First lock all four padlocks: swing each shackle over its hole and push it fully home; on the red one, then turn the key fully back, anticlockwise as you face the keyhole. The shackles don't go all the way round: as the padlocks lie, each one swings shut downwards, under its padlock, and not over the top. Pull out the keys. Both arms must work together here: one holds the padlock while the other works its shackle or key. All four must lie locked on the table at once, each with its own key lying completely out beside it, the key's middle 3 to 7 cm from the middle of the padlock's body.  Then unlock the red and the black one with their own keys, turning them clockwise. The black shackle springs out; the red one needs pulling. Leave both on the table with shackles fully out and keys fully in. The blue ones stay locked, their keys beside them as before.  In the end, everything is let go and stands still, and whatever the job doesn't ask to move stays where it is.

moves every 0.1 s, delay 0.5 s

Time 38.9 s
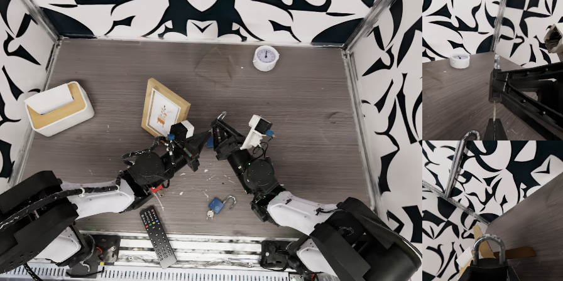C571 R502648318451500587551581529031 L497654312575505566565480427002

R505498503 L497508495497500503499
R505499503 L497509495497500502499
R505499503 L497509496497500503499
R505500502 L497509496497500503499
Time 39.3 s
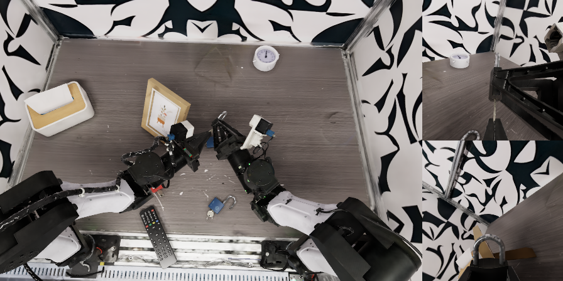C571 R502648318452499588551581529031 L497654312575506566565480427002

R504500502 L497509496498500503499
R504500502 L497509496498500503499
R503500502 L497508496498500503499
R503500502 L497508496498500503499
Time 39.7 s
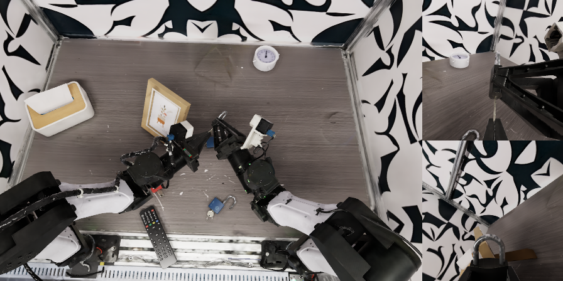C571 R502648318452499588551581529031 L497654312575506566565480427002

R494503497499497499490 L499504498
R476506487498487498490 L502494500
R473507486498485497490 L503491501
R477507488498487497490 L503492501
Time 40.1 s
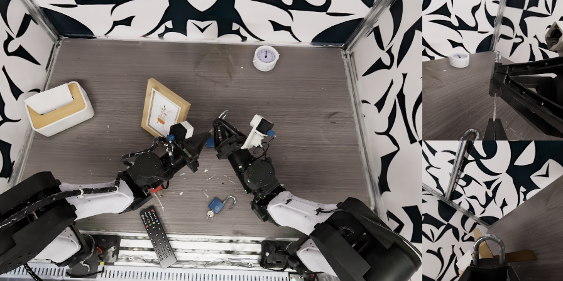C571 R505647320458497591552581527031 L496655311575507566566480427002

R481507491498488497490 L503494501
R485506493498490498490 L503495501
R489506495498493498490 L502495501
R493504496499495499490 L502496501
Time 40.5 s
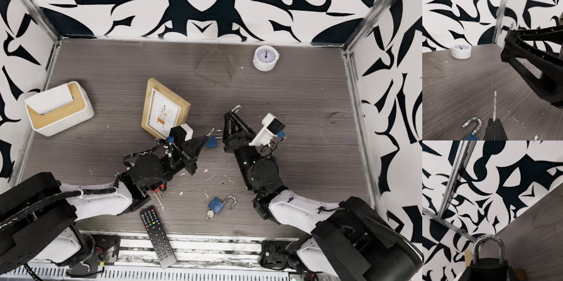C571 R509646322465496593553582524031 L495657311575511566566480428002

R496502498499497499490 L501498501
R498500499
hold
R501498500
